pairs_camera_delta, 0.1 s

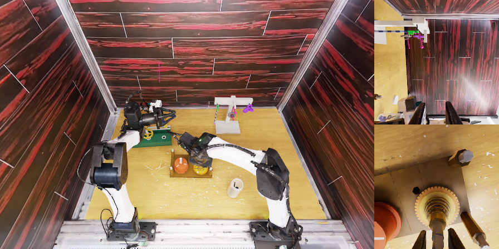R 68 184 859, 7 42 90, 96 21 -17, 25. L -67 -49 835, 96 -21 16, -1 -64 -77, 19. Camera 885, -1 -63 -77

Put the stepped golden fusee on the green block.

R: position x=+0 y=+0 z=+0 rotation rx=+0.1 ry=+0.1 rz=-0.1 grip=-3 | L: position x=+0 y=+0 z=+0 grip=+2
